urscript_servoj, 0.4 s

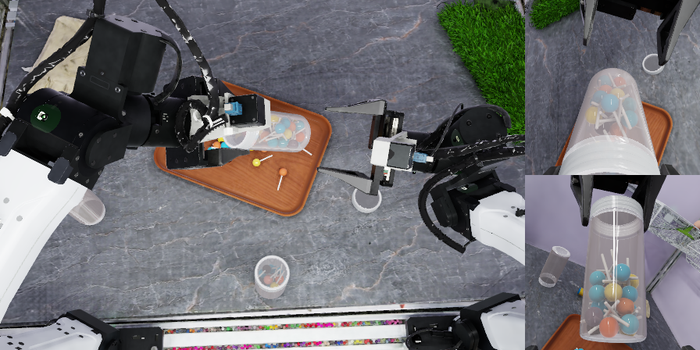R joints 18 78 30 52 -64 -26, 260 -61 253, 15 99 4, 86 -15 49, 82. L joints -29 78 86 -57 31 57, 258 63 307, 23 -72 -65, -95 -2 -32, 55. Camera -17 46 864, 35 -2 -94, -4 -100 1
servoj([0.3224, 1.3609, 0.5310, 0.9103, -1.1119, -0.4457]) # right
rq_move(32) # right
servoj([-0.4978, 1.3600, 1.4949, -1.0008, 0.5422, 0.9887]) # left
rq_move(105) # left

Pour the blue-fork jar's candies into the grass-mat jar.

servoj([0.4889, 1.4513, 0.6371, 0.8753, -0.9363, -0.4709]) # right
rq_move(33) # right
servoj([-0.4971, 1.3600, 1.4949, -1.0008, 0.5422, 0.9911]) # left
rq_move(218) # left
